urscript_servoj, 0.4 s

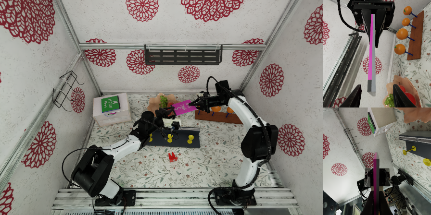R joints 6 112 103 -55 -74 48, 399 -92 279, 0 97 -26, -34 -24 -91, 6. L joints -33 87 47 35 16 66, 365 10 259, 65 -76 -8, -37 -22 -90, 47. Camera -115 75 894, 63 -1 -78, 0 -100 0
servoj([0.1106, 1.9599, 1.7953, -0.9680, -1.2942, 0.8398]) # right
rq_move(239) # right
servoj([-0.5802, 1.5257, 0.8251, 0.6068, 0.2849, 1.1591]) # left
rq_move(128) # left

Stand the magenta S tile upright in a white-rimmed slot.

servoj([0.1106, 1.9599, 1.7952, -0.9680, -1.2941, 0.8416]) # right
rq_move(255) # right
servoj([-0.5919, 1.5731, 0.8694, 0.6368, 0.2549, 1.1581]) # left
rq_move(129) # left
